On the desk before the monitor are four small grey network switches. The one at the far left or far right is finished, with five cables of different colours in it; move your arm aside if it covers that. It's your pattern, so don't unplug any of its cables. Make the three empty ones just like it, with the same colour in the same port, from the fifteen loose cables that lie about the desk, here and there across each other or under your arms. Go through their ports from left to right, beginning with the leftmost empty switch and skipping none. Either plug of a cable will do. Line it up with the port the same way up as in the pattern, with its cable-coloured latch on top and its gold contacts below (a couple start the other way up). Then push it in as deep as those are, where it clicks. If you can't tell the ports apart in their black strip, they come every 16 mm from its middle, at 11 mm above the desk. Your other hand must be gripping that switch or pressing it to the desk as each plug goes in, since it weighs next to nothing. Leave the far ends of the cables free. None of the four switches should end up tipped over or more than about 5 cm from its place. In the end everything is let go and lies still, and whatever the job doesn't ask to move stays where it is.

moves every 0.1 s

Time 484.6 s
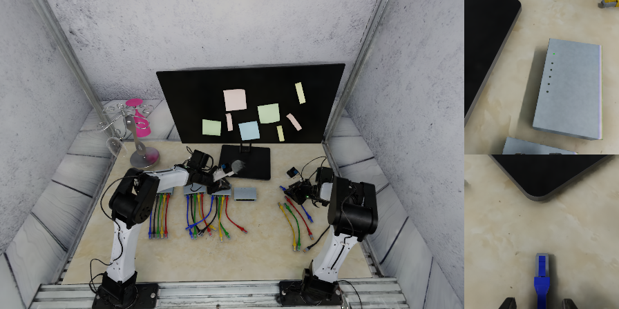C548 R559715391448567554571498570030 L495705391576563516519501402014

R501515502
R501512501
R501509501
R500509500
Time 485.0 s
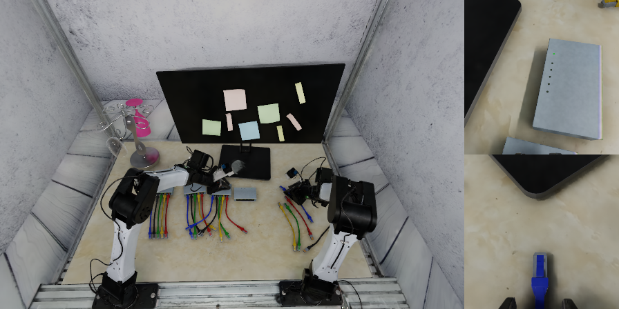C548 R559716391448567554571498570030 L495705391576563516519501402014

R500509500
R500509500
R500508499
R500504500
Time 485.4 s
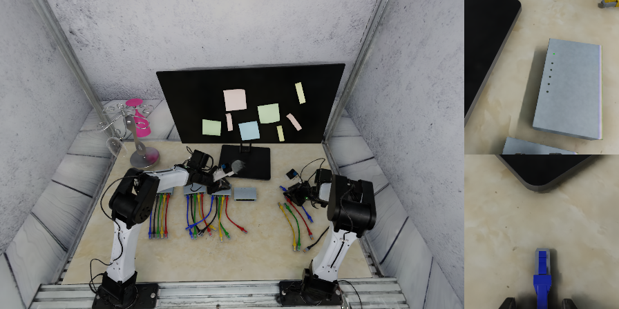C548 R559718391448567553571500570030 L495705391576563516519501402014

hold
hold
hold
R501500501500500500470
R501500501500500500470
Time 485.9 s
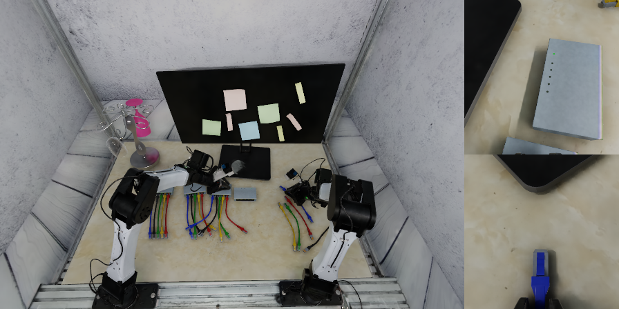C548 R559718391448567553571499570012 L495705391576563516519501402014

R500500500499500500488
R500500500499500500495
R500500499499500500495
R500500499500500500495
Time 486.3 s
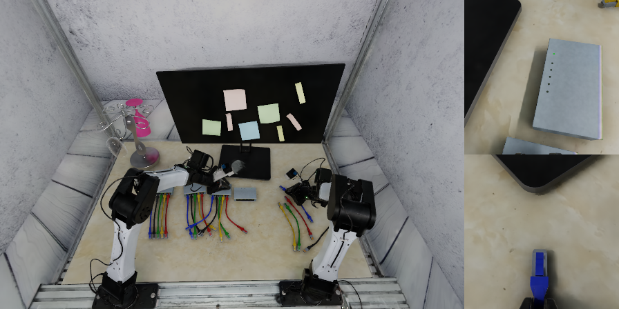C548 R559718392448567553571500570006 L495705391576563516519501402014

R498483495500502500495
R497466492
R492444486500507500495
R488427482500511499495
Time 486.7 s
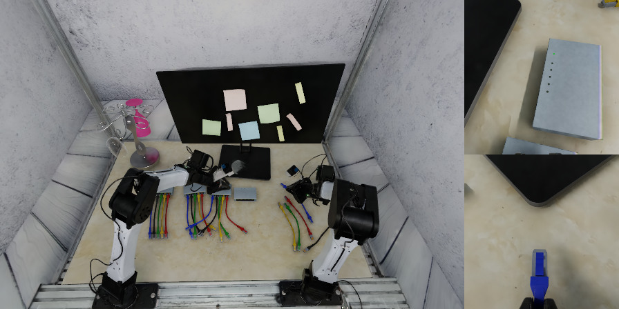C548 R559711391449567554572499569006 L495705391576563516519501402014

R482426475499514500495
R478434468496516501495
R476450463493517502495
R475461461492518502495
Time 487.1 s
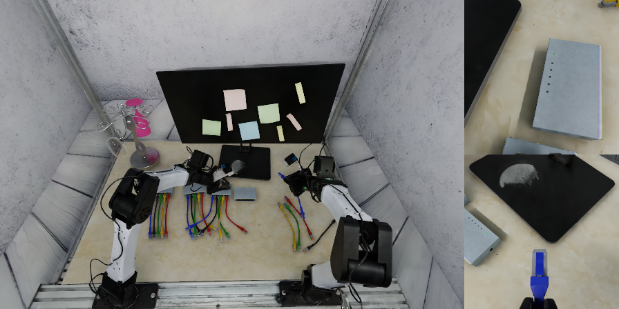C548 R550683384457565563579495561006 L495705391576563516519501402014

R477473463492517502495
R479481466493517502495
R480488468494516501495
R479491469495516500495
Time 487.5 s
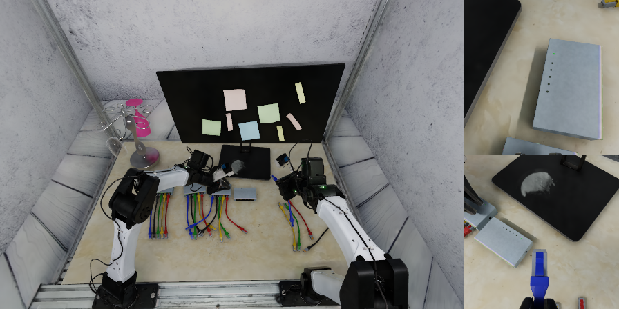C548 R539674373462567564585498553006 L495705391576563516519501402014

R479493470497516500495
R479494471498517500495
R480498473499518500495
R480500475500519500495
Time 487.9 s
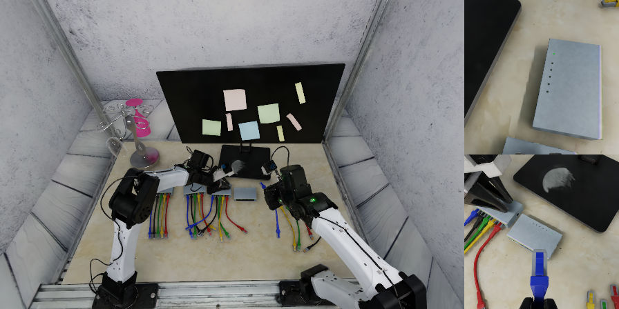C548 R527672362466569564588499548006 L495705391576563516519501402014

R481502476500520500495
R483502478501521500495
R483503481502521501495
R483504483503521501495
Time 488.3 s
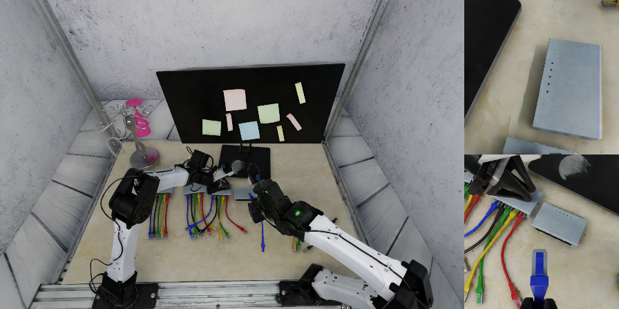C548 R516674352473572564591498541006 L495705391576563516519501402014

R482507487504521501495
R480507489505521502495
R481509495506521503495
R481512499507521504495
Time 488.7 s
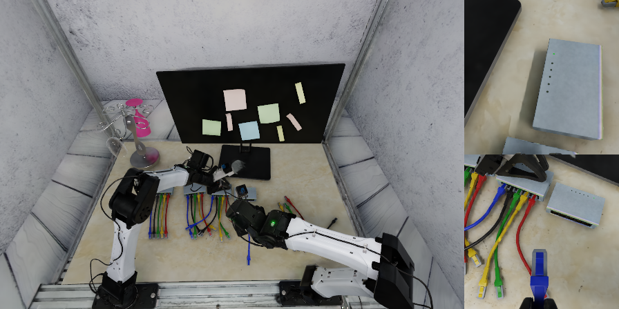C548 R507683345483574565595494531006 L495705391576563516519501402014

R487518508508520505495
R490522515508518506495
R495524522509517507495
R499529524508516506495
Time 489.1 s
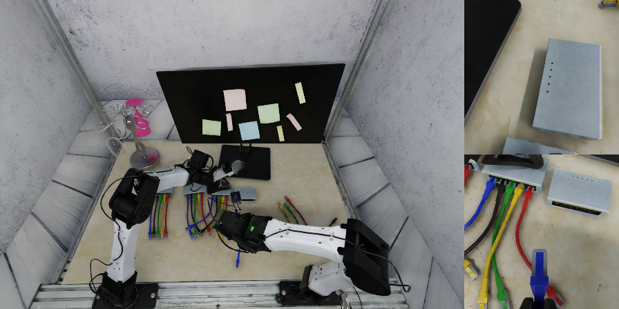C548 R503693346492574567598494518006 L495705391576563516519501402014

R502531526507514505495
R502531528508514505495
R502530529508513505495
R501528529508512505495
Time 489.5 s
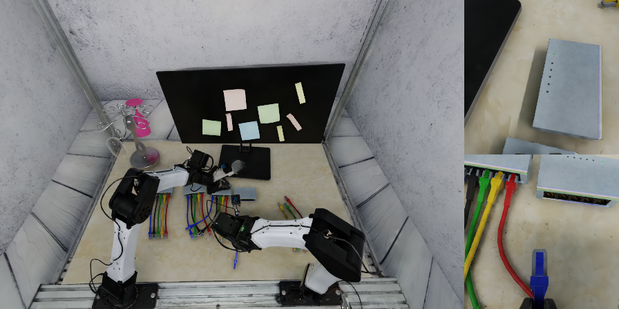C548 R504707352500574568599493508006 L495705391576563516519501402014

R501516523508510505495
R502509524508508505495
R502506524508506505495
R504508525507505503495
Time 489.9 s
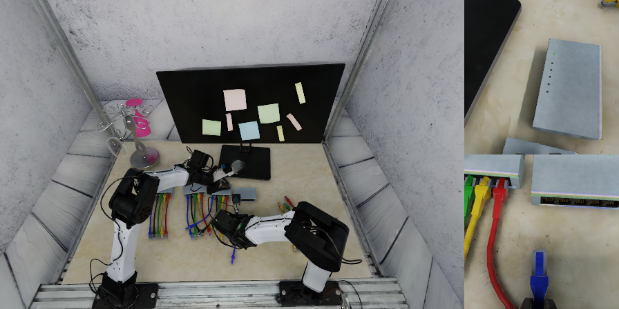C548 R503713358502572569600496501006 L495705391576563516519501402014

R505508521506503501495
R503504518505502501495
R503500516505501501495
R502499515504501501495
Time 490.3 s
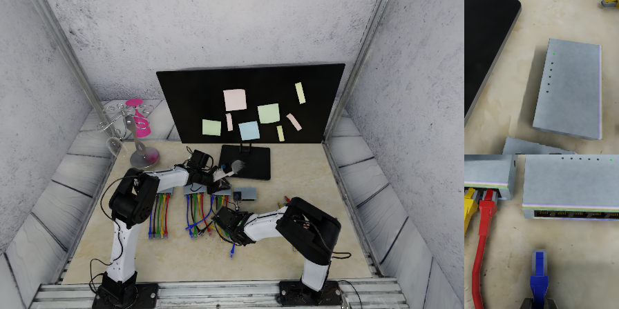C548 R504716363503571570600497499006 L495705391576563516519501402014

R501499514504500501495
R501499513503500501495
R500498514503500501495
R500497514503501501495
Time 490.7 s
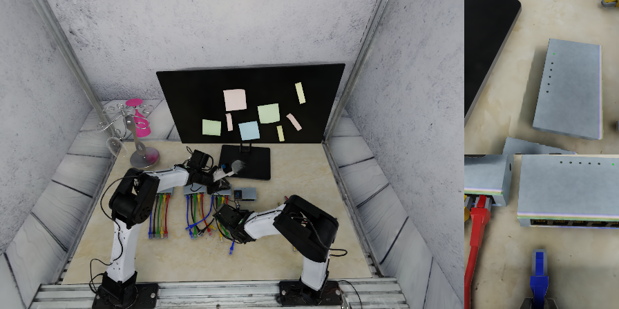C548 R505717365503571570600496500006 L495705391576563516519501402014

R499495511503501501495
R498494509504501502495
R498493507504500502495
R498494507504501502495
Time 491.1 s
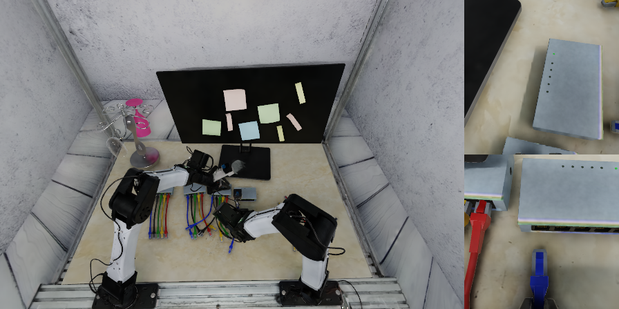C548 R505717366503571571600496500006 L495705391576563516519501402014

R499494506503501501495
R500495506503501501495
R500495505503501501495
R500495505
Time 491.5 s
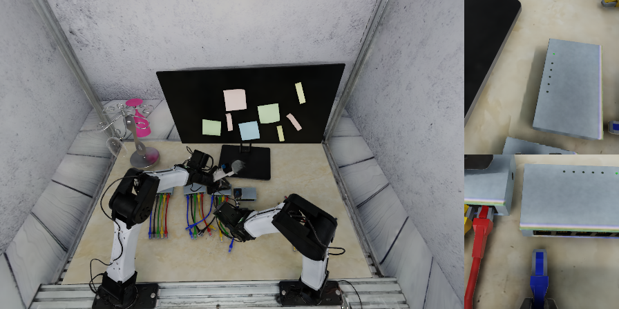C548 R504717367502570571600497500006 L495705391576563516519501402014

R501496503
R501497502
R502498501
R502498501
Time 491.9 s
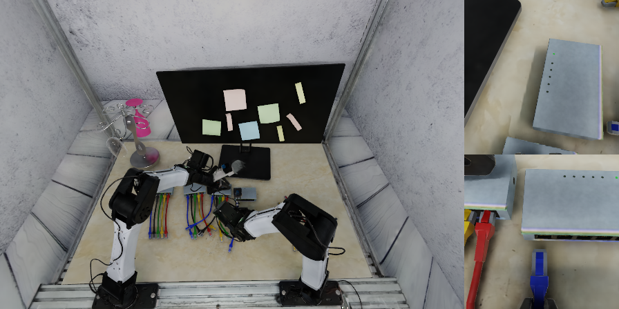C548 R504716368502569572600498499006 L495705391576563516519501402014

R502499500
hold
hold
hold
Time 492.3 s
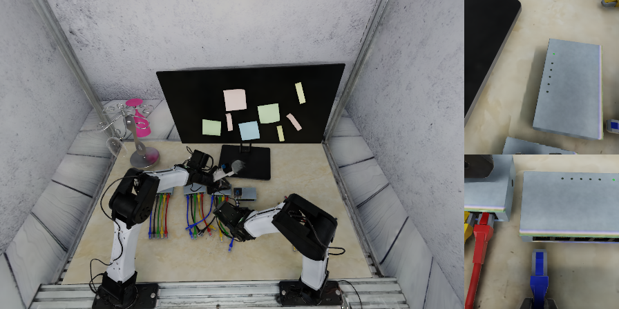C548 R504716368502569572600497499006 L495705391576563516519501402014

hold
R501500500501500501495 L510503500
R502500500502500502495 L519505500
R503501500 L519505501
R503501499 L518511504
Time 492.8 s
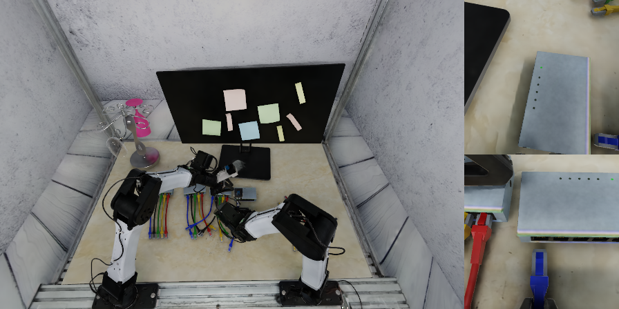C548 R505716368502568573600499499006 L500704388577562514517501401014

L513518509
L510524509499498502500
L507522509499498502500
R501499501 L504518506
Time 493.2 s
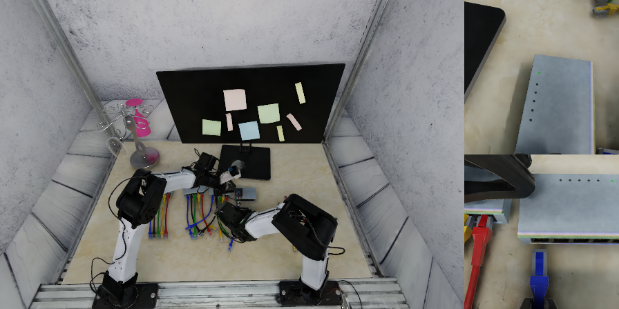C548 R505716368501568574600499499006 L502707389577562513517500401014

R501499502 L502516504
R501499503 L500517503
R500499504 L499521500500498502500
R499499504 L497523497499498503500
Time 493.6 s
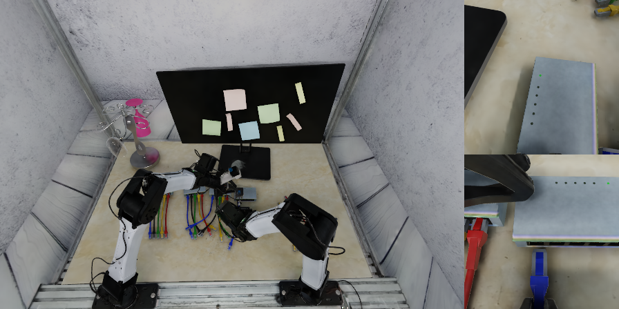C548 R506716369502567574600499498006 L503708389578561514517502401014

R498499503 L497521499498498503500
R497500502 L498517501499498502500
R496500501 L499515502499498502500
R496500501 L498515502499498502500
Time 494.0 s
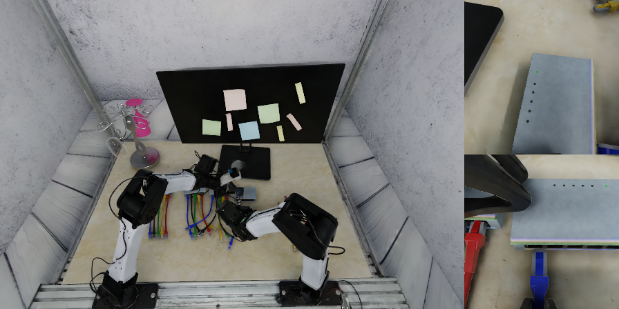C548 R506716369502567574600498498006 L503709388578561514517502401014

R496500501 L498516501498498503500
R497500501 L498516501498498503500
R497500501 L498516501498498502500
R497500501 L498513500498498502500
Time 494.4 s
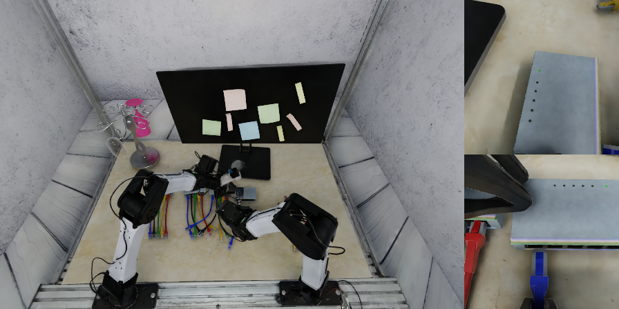C548 R506716369502567574600498498006 L503710389578561515518502402014

R497500503 L498512500498499502500
R497500504 L497512499498499503500
R498501503 L497512498498499503500
R499502501 L497511498498499503500
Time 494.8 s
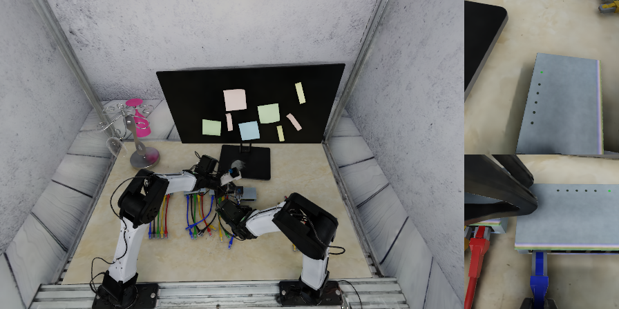C548 R505715370501567574600499499006 L503710389578561516518502402014

R499502501 L497511497498499503500
R499502501 L497511497498500503500
R499502501 L497511497498500503500
R500502501 L497511497498500503500
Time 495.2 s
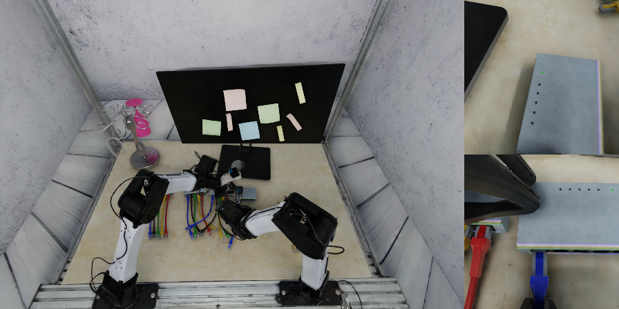C548 R505716370501567574600499499006 L503710389578561516518503402014

L497511497497500503500
L497511497497499503500
L497511497497500503500
L497511497498500503500
L497511497498500503500
L497511497498500503500
L497511497497499503500
R501500501 L497511497497499503500
R501500502 L497511497498500503500
R501500504 L497511497498500503500
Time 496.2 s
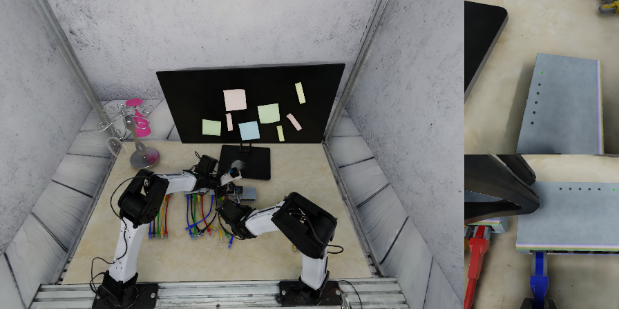C548 R505716371501568573600499499006 L503710389578561516518502402014

R501499505 L497511497498500503500
R500499506 L497511497497500503500
R499499507 L497511497497499503500
R499499508 L497511497497499503500
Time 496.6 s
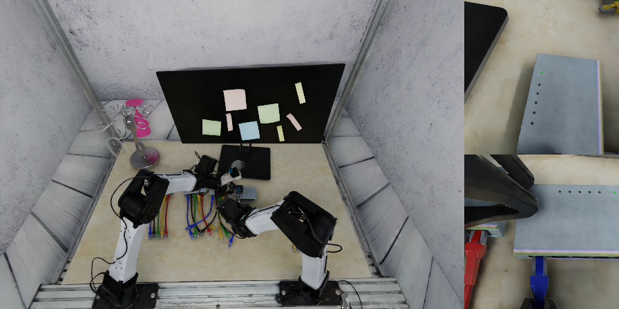C548 R505717372502568573600499499006 L503710389578560516518503402014

R499499508 L496511497497499503500
R499498506 L497511496498500503500
R499498504 L497511496498500503500
R499499502 L496511496497500503500
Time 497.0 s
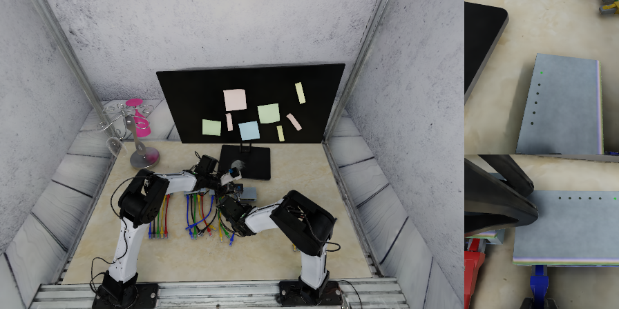C548 R505717373502568573600499499006 L503710389578560516518503402014

R499499501 L496511496497499503500
R499499501 L496511496497499503500
R499499501 L496511496497500503500
R499499501 L496511496497500503500
R499499501 L496511496497500503500
L496511496497499503500
R499499501 L497510496497499503500
L496510496497499503500
R499499501 L496510496497500503500
L496511496497500503500
R499499500500500500514 L496509496497500503500
R500500499500500500510 L497508497497500503500
R500499498500500500511 L497505497497499503500
R503502494 L497503497498499503500
